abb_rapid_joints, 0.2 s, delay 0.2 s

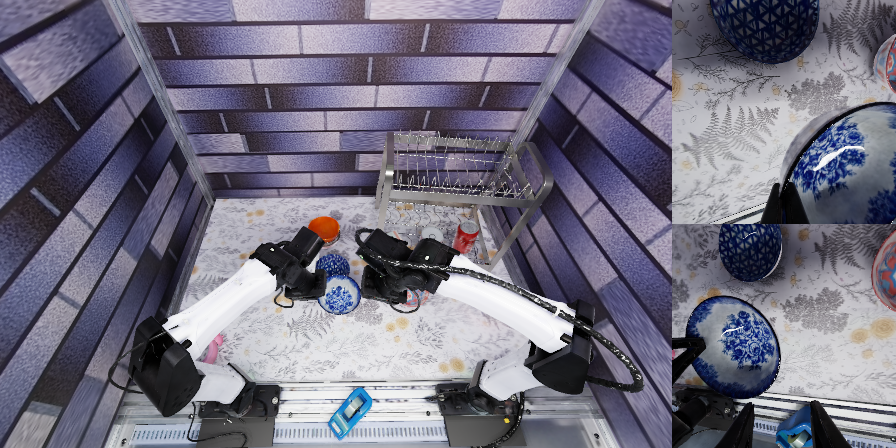R joints 57 87 88 -69 3 63, 194 -29 229, 24 28 -93, -10 -95 -31, 37. L joints -37 79 67 -60 10 -34, 223 105 167, 15 -32 -93, -9 -95 31, 4. Camera -130 56 884, 64 0 -77, -1 -100 -1
T_ROB_R: MoveAbsJ [56.7,86.8,87.6,-69.0,2.9,63.2], vmax, fine, tool0;
T_ROB_R: g_MoveTo 37.4;
T_ROB_L: MoveAbsJ [-36.8,78.9,67.3,-59.9,10.4,-34.2], vmax, fine, tool0;
T_ROB_L: g_MoveTo 4.4;

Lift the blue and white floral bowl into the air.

T_ROB_R: MoveAbsJ [56.0,90.0,83.2,-60.4,2.1,62.2], vmax, fine, tool0;
T_ROB_R: g_MoveTo 37.7;
T_ROB_L: MoveAbsJ [-36.8,78.9,67.3,-59.9,10.5,-34.2], vmax, fine, tool0;
T_ROB_L: g_MoveTo 0.0;
